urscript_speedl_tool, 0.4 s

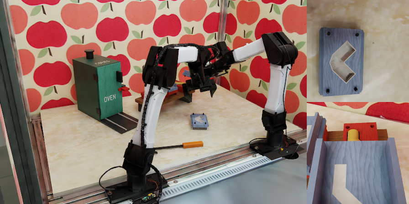R 227 459 1394, -60 57 57, 71 4 71, 78. L 211 479 1167, 23 90 36, 97 -24 -2, 92. Camera 632, 0 40 92, 100 0 0

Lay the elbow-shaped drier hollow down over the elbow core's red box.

speedl(in_tool([0.000, 0.003, 0.050, 0.01, -0.01, -0.02]), a=5) # right
rq_move(70) # right
speedl(in_tool([0.006, 0.034, 0.016, 0.15, -0.05, 0.13]), a=5) # left
rq_move(0) # left
